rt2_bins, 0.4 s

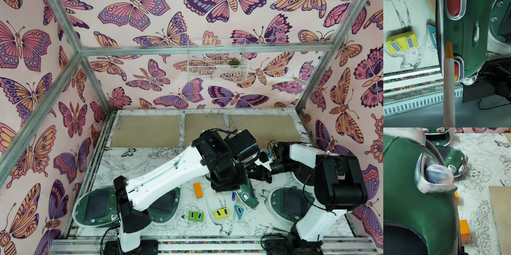R 252 -146 138, -8 96 -27, 100 8 -2, 25. L 138 -64 267, -5 -34 -94, 1 -94 34, 7. Camera -116 61 883, 63 1 -77, -1 -100 -2

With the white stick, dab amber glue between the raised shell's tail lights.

0 128 128 128 128 128 128 255 128 125 121 128 128 128 255
